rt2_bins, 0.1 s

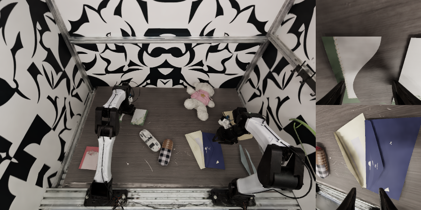R 258 -267 109, 6 40 -92, -10 -91 -40, 32. L 493 268 16, 1 4 -100, -22 -97 -4, 69. Camera -123 66 904, 62 -1 -78, 0 -100 1

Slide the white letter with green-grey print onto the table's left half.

0 128 128 128 128 128 128 162 126 137 128 128 128 128 51
